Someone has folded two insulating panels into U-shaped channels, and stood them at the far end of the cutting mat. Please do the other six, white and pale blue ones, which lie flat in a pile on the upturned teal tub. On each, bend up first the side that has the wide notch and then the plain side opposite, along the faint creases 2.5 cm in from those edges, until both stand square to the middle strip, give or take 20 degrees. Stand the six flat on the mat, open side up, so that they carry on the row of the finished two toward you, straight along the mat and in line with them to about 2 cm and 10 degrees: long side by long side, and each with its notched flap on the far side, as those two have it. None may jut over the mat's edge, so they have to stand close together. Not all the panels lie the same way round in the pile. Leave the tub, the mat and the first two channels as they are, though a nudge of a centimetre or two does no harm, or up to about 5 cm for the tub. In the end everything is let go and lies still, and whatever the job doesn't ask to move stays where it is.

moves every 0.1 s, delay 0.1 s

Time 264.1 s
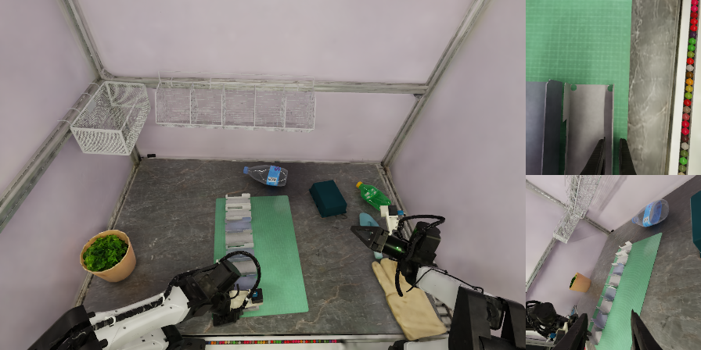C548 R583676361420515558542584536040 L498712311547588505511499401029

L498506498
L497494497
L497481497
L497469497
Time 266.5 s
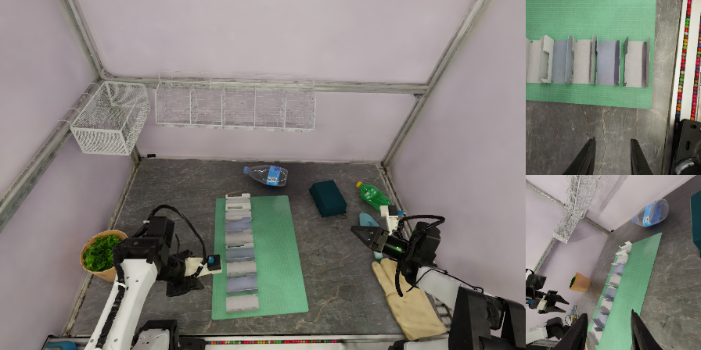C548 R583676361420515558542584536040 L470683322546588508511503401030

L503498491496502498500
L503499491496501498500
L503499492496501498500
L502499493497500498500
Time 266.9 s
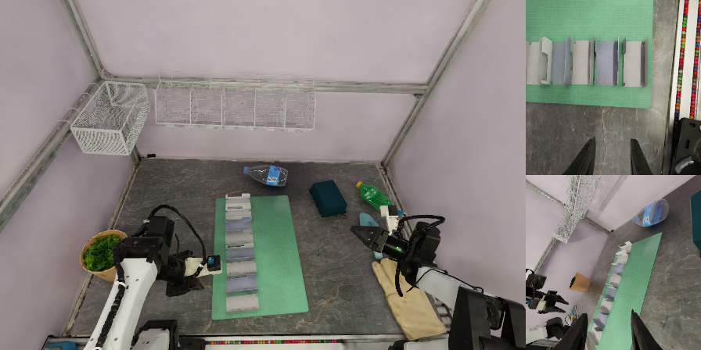C548 R583676361420515558542584536040 L470683321547588507510503401030

L502499495
L501499497
hold
hold
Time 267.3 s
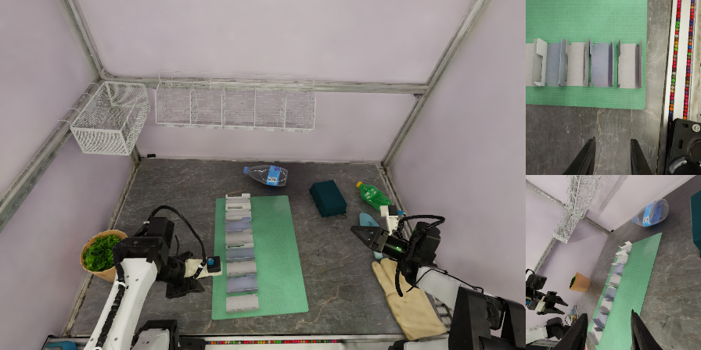C548 R583676361420515558542584536040 L471683320548588505510500401030

hold
hold
hold
hold
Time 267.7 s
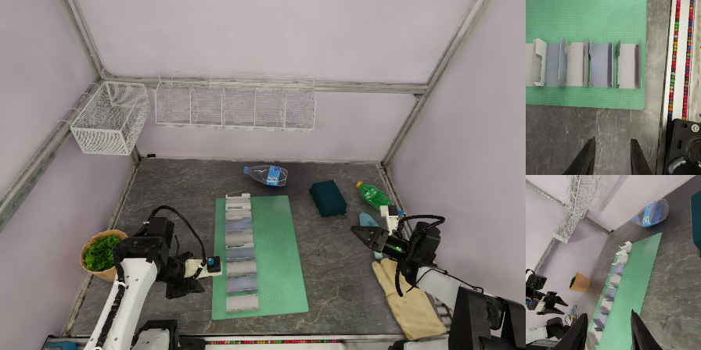C548 R583676361420515558542584536040 L471683320548588505510500401030

hold
hold
hold
hold
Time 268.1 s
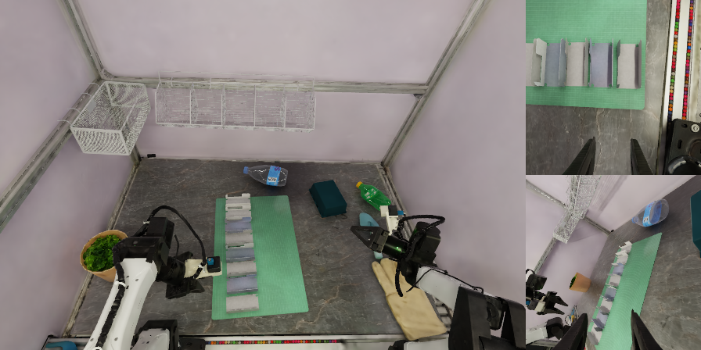C548 R583676361420515558542584536040 L471683320548588505510500401030

hold
hold
hold
hold
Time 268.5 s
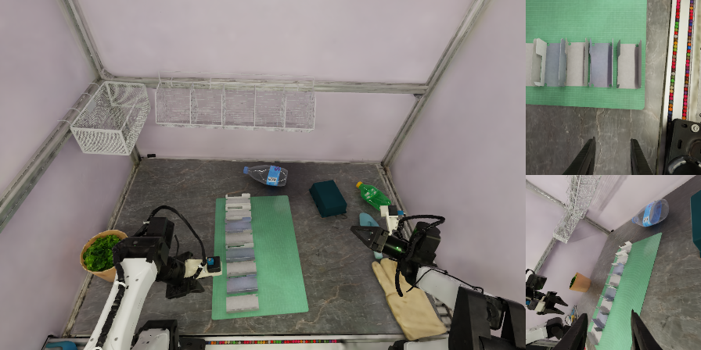C548 R583676361420515558542584536040 L471683320548588505510500401030

done
